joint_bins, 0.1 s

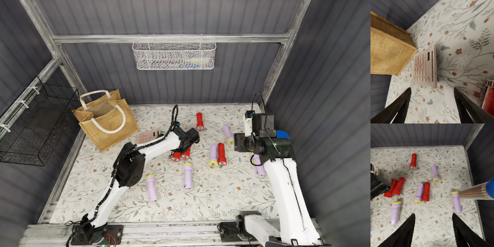R joints -1 62 73 -62 0 0, 278 -306 265, 63 0 -78, -1 -100 0, 62. L joints -48 141 119 -71 -52 -42, 414 47 69, 57 55 -61, 10 -78 -62, 76. Camera -124 -66 872, 64 0 -77, -2 -100 -1

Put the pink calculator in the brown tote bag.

128 128 128 128 128 128 175 128 128 128 129 128 128 217
